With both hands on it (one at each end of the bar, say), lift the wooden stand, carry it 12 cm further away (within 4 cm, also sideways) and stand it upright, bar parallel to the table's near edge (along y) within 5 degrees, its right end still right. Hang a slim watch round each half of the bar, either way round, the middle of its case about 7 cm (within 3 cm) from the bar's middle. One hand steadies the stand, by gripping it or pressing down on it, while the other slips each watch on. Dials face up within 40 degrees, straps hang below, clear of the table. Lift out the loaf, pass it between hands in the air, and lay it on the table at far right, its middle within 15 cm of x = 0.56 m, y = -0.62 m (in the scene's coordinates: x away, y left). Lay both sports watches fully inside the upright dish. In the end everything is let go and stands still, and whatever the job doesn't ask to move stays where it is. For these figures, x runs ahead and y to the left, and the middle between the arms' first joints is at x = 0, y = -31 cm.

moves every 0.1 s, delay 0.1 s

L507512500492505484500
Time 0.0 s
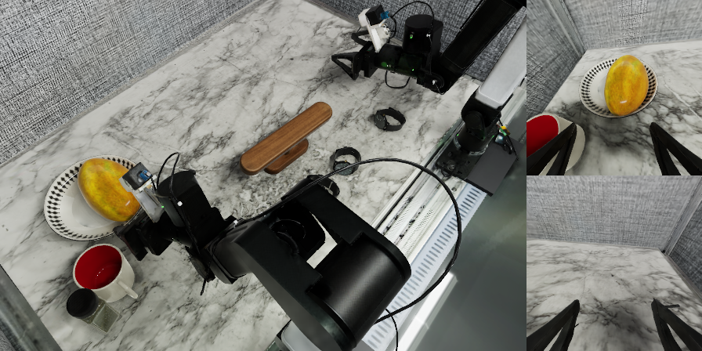C556 R549647447422521559560495580092 L441653332421545541552516584092

L514523500483510467500
L510511504482512460500
L507498504483513458500
L498491506487510466500
L491492508489508473500
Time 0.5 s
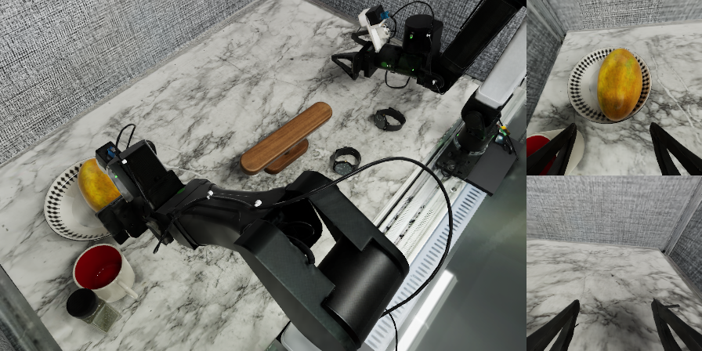C556 R549647447422521559560495580092 L435647338444572541564506576092

L500503502491506480500
L507508497494504487500
L512511493495503491500
L508508494497502494500
L504505496498501496500
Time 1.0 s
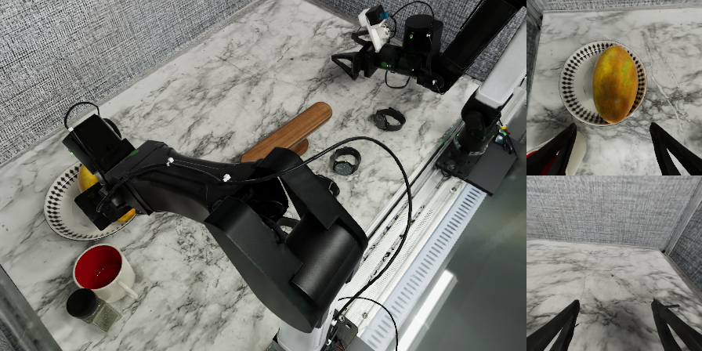C556 R549647447422521559560495580092 L435647339457582538568501573092

L502503497
L500501498
hold
L498498501
L498498501
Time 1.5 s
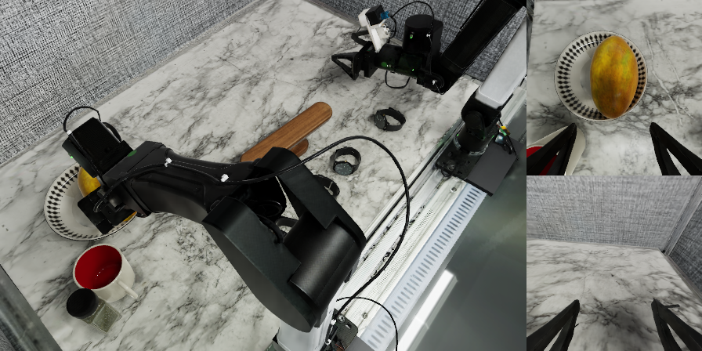C556 R549647447422521559560495580092 L435648338460584538569500573092

L498498501
hold
hold
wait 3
L490508510502504502500
L479515519503508503500
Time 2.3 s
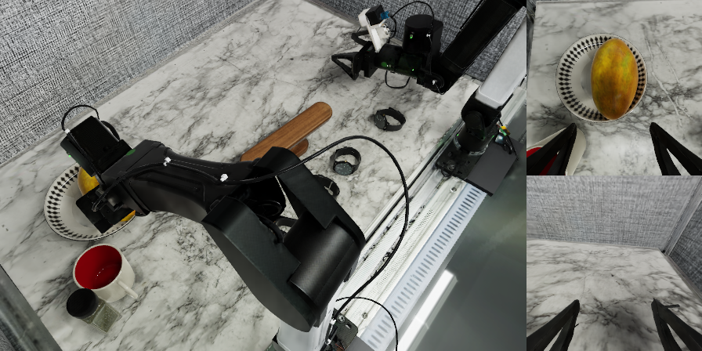C556 R549647447422521559560495580092 L435648338460583538569500573092

L474522522503508503500
L475522521503506503500
L481517519503504504500
L484514518503502504500
L488511514502501503500
